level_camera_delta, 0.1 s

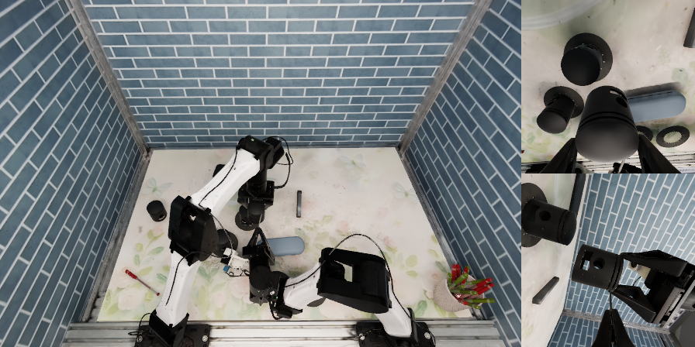R -9 747 387, -3 0 100, -33 -94 -1, 2. L -16 727 472, -2 100 -1, 100 2 -9, 56. Camera 889, 0 77 64, 100 0 0

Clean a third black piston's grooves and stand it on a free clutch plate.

R500499499500500501498 L503500498500501499459
